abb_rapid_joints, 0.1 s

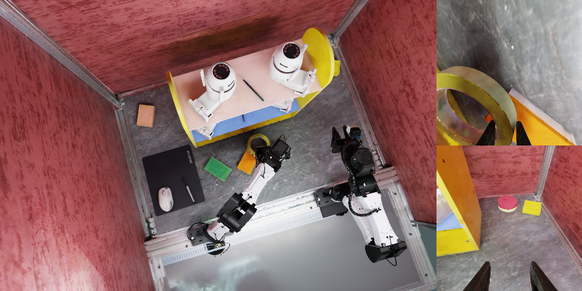R joints -2 32 25 -14 6 3, 269 -331 218, 93 -14 -35, -15 -99 1, 38. L joints -54 115 85 -48 -12 47, 272 -14 61, 28 -2 -96, -94 18 -28, 17. Camera 186 209 1328, 14 -4 -99, -29 -96 0
T_ROB_R: MoveAbsJ [-1.7,31.6,25.2,-13.8,5.5,3.0], vmax, fine, tool0;
T_ROB_R: g_MoveTo 37.9;
T_ROB_L: MoveAbsJ [-53.7,115.3,84.6,-48.3,-12.2,47.1], vmax, fine, tool0;
T_ROB_L: g_MoveTo 17.3;

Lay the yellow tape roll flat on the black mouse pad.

T_ROB_R: g_MoveTo 38.5;
T_ROB_L: MoveAbsJ [-51.8,106.1,76.8,-46.5,-14.8,44.4], vmax, fine, tool0;
T_ROB_L: g_MoveTo 0.0;
